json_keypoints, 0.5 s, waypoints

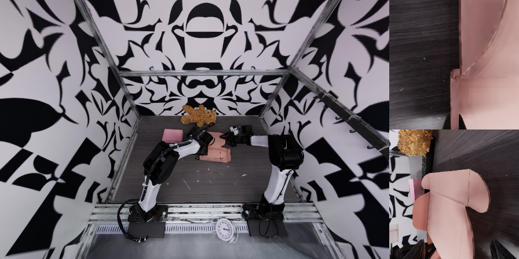R 451 -160 55, 35 79 -51, -7 -52 -85, 67. L 361 14 31, 34 -8 -94, -13 -99 3, 5. Camera -48 65 802, 62 -1 -78, -1 -100 0
{"right": {"points": [408.6, -254.5, 115.3, 454.1, -137.5, 91.9, 448.2, -182.8, 17.3]}, "left": {"points": [319.4, 23.5, 143.2, 358.9, 1.8, 31.4, 362.2, 26.9, 30.5]}}

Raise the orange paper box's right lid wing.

{"right": {"points": [402.0, -257.1, 108.0, 444.5, -152.4, 65.4, 442.7, -165.1, 41.1]}, "left": {"points": [323.3, 24.5, 136.6, 362.3, 4.2, 24.4, 365.0, 25.5, 23.5]}}
